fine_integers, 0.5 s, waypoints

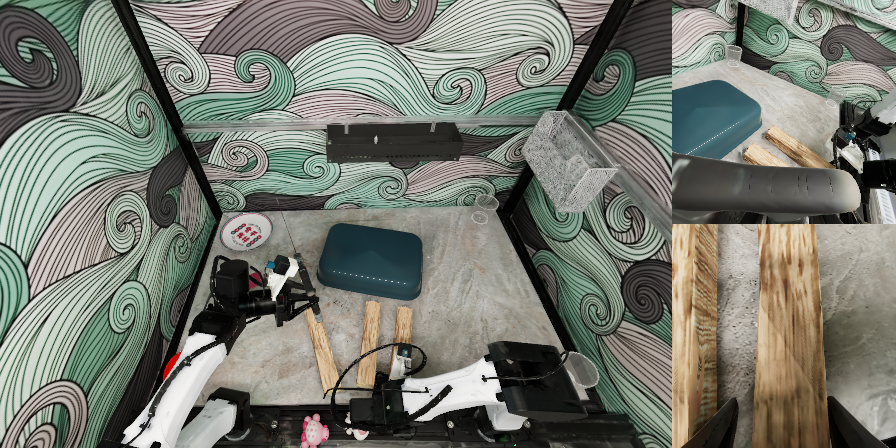R 94 -92 28, 58 -12 -80, -23 -97 -2, 65. L 218 115 249, 26 -93 -24, -90 -33 28, 27. Camera -141 35 897, 67 3 -74, 1 -100 -3
9397,-9170,2805,29107,-3480,9596,6520,21759,11482,24867,17124,-9383,10757,2729

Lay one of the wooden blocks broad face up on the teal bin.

9674,-9656,2445,28959,-3332,9711,6440,21701,11547,24881,17144,-9304,10765,0
